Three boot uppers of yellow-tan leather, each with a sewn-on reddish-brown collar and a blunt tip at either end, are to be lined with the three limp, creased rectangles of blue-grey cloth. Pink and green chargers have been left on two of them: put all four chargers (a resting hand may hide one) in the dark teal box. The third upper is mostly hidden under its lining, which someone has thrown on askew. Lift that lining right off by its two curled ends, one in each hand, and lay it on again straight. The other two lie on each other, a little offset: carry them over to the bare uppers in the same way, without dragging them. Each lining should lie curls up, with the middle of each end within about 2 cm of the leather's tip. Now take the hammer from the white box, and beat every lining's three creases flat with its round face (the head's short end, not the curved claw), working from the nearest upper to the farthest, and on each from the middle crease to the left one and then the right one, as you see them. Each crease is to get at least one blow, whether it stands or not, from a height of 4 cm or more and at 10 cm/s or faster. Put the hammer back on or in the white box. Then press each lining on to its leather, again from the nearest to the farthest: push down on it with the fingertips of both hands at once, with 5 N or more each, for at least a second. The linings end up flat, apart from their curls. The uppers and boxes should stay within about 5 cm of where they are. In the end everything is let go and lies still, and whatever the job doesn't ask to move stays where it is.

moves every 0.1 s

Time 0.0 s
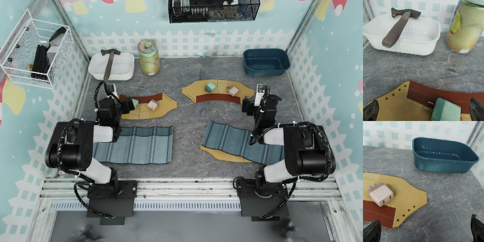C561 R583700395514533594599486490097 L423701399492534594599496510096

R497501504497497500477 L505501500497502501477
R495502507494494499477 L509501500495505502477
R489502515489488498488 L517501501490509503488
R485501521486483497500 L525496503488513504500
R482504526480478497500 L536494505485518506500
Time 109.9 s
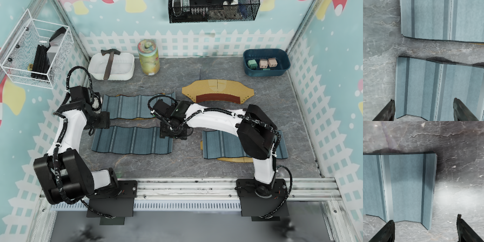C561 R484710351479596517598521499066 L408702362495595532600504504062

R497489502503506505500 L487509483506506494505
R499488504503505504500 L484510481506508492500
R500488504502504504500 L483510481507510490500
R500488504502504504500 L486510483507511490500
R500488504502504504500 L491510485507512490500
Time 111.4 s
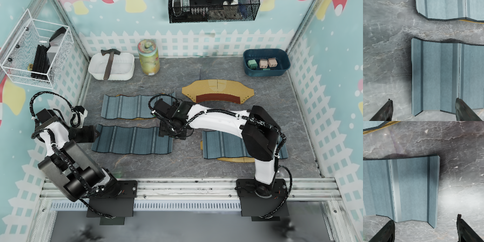C561 R483707352476595521597525495066 L397708352515590541599486495066

L503499499
hold
hold
hold
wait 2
R501510499 L499510500
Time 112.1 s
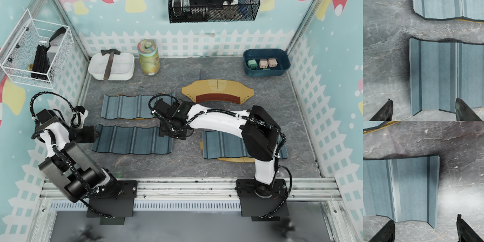C561 R483707352476595521597525495066 L398708352515590541599486494066

R503520499 L499520500
R502530499 L499530503
R497532502 L498534508
R490530505 L496531513502499502500
R486531507 L495525517503499503500
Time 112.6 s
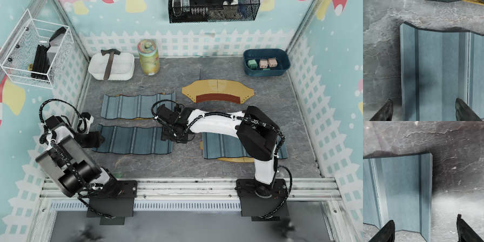C561 R484716351476595521597526495066 L400719351518591539598483494066

R487531506 L495518519504498503500
R489528505 L494515518503498503500
R493520503 L494510513502498503500
R496514502 L494506509501498502500
R498510501 L495502505501498502500
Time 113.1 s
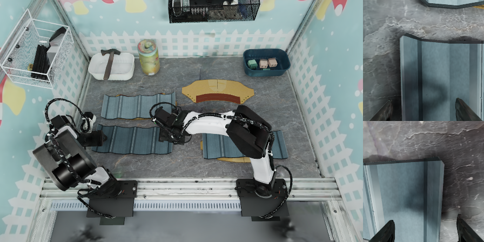C561 R481721353475594522596527495066 L399724355516590541599485494066

R499510500 L496502503
R500510500 L497503502
R500509499 L497503502
R500505500 L498503501
L498502500
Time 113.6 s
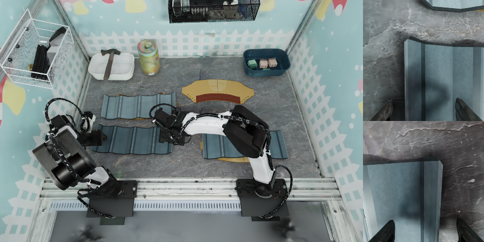C561 R481724353477595521597525495066 L398724356515589542599485495066

hold
hold
hold
hold
hold
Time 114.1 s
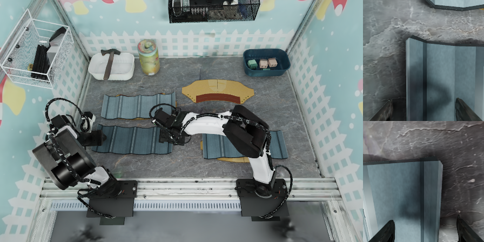C561 R481724353477595521597525495066 L398724356515590541599486495066

R499499500499500500460 L500500500500500500460
R499499500499500500460 L500500500500500500460
R499499499499500500460 L500500500500500500460
R501500498499500500472 L500500500500500500473
R501500498499500500482 L500500500500500500483
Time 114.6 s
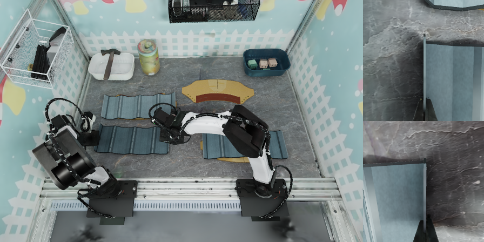C561 R480724353475595521596526495001 L398724356515590541599486495001

R502501498
R503501498
R503501498
R501491498 L502490500
R498481498 L504480500
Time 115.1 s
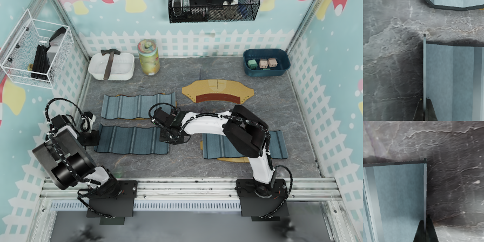C561 R481723353476595521597525495001 L399724356515590541599485496001

R497465499 L505464500
R495452501 L504449502
R496446501 L504446502
R501445499 L504449500
R505454497 L505461498
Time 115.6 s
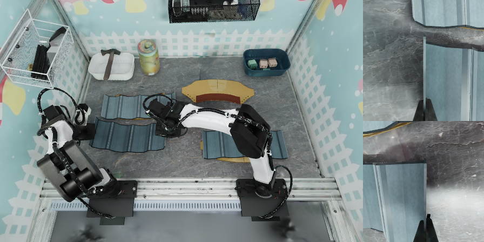C561 R478709354476595520597526496001 L399708356513590541599487496001

R507464496 L505469498
R507476496 L505480498
R504483498 L504486499
R502484499 L503489501
R499483501502501503499 L501489503
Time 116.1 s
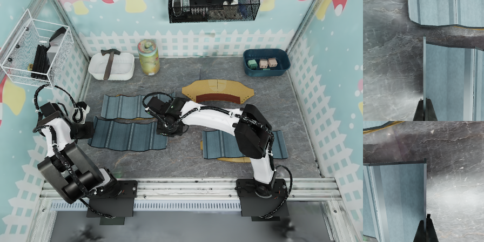C561 R480706353480596518598521495001 L400705355515591539599485497001

R497483502503501504499 L500488503503501501500
R496483503503501504499 L500489504503501501500
R497485502503501504499 L500492504503501501500
R498490502502501503499 L500496503
R499496501 L500499502
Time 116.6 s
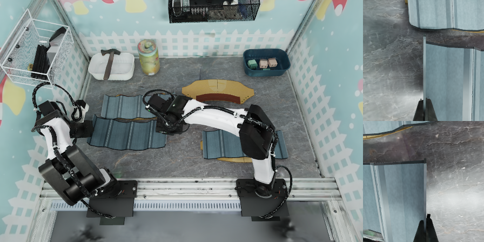C561 R480701353476595520597525495001 L400702355514590540599486496001

hold
R500502501
R500502501
R500502501
R500502501
R500502501
R501502500
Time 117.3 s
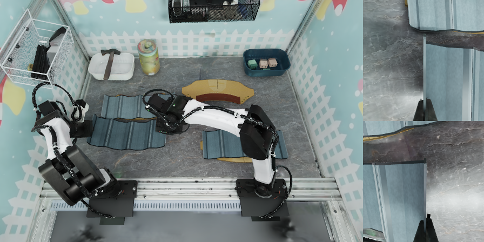C561 R479701353476595521596526495001 L400702356514590541599486496001

R501503500
R501503500
R501503500
R501503499
R501503499
R501503499
R502503500
R501502500
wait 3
R508499504 L509499505
R515498508 L516497509
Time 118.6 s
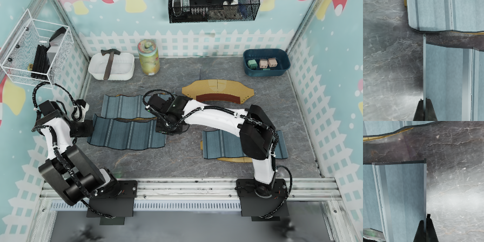C561 R479701353476595521597526495001 L400702356514590541599487495001

R529494517 L529493518
R540486525 L536490525
R551479534501497502499 L546485532501497501500
R557476539502497502499 L550481536502497502500
R563480542502497501499 L554483539501496502500
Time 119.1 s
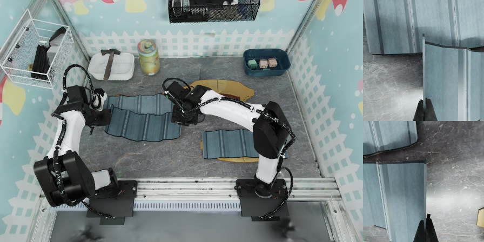C561 R497699364478595520597524492001 L420697369518589542598484491001

R565485543502497501499 L556488539500496502500
R566490544502497501499 L557495539498495502500
R566492544502496501500 L557498538498495502500
R565493544502496501500 L557499539499495502500
R564493544503497502500 L557499538499495503500
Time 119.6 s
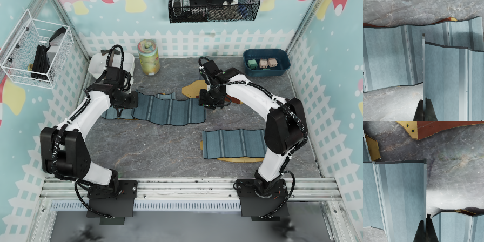C561 R525697381479596519597523491001 L447696386519589541598483491001

R563492544503497502500 L557499539500495503500
R562492546504496502500 L557498540500495503500
R560493549504496502500 L556499540500494503500
R561497548503495501500 L555500538500494503500
R558498544502495501500 L552502534499494504500
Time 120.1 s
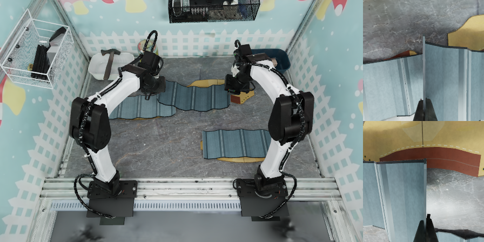C561 R552696398479595521597523491001 L474694405520588543598482490001

R556498541501496501500 L549502532498494504500
R549497535501496501500 L542503527498495505500
R543498530501496502500 L535504522497495505500
R536500524500496502500 L527507516497495506500
R533500522500496502499 L525508514497495506500
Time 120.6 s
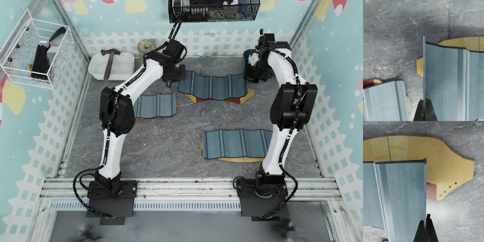C561 R572695412480595522597523491001 L495693418522587544598481490001

R527503519500496502499 L519512510496495506500
R523506516500496502499 L515515508496496506500
R517512513500496502499 L510521504496496507500
R514515512500496502499 L507524503497496507500
R512524512501496503499 L505533502497496507500
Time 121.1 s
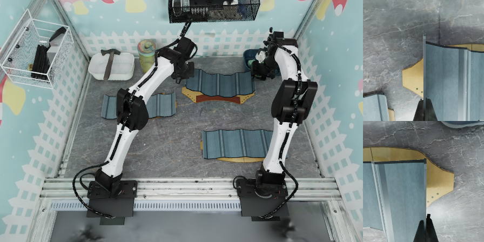C561 R581699417480596520597523490001 L503697423521588542598481490001

R511530513502496503499 L505539503498496506500
R507534512502497502499 L502541503499496505500
R504536511503497502499 L500542502500496504500
R502536511504497502499 L497543502500496504500
R504534512505497502499 L494537503501496504500
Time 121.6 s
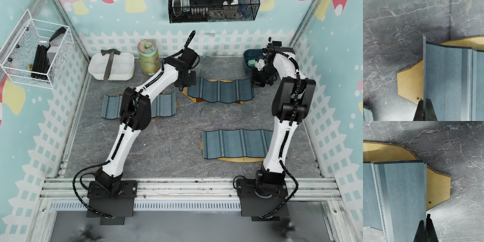C561 R583712416479596517597523489001 L505712423519590539598483491001

R505530515506496501499 L493527505503496503500
R506527515507496501499 L492525505503496502500
R505523514506496501499 L492521504503496502500
R504520513506497502499 L492515504503496502500
R502513513506497502499 L494505504503496502500
